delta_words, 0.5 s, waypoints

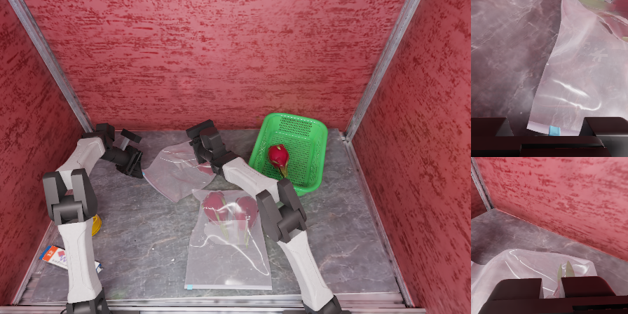R -136 780 668, -52 41 75, 82 0 58, 0. L -375 861 616, 50 82 28, 75 -24 -61, 28. Camera 886, 1 77 64, 100 -1 0

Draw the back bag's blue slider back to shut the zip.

R left 1 up 25 away 3 tipnear 4 tipright 2 L right 3 up 2 cw 1 tipright 1 open 1
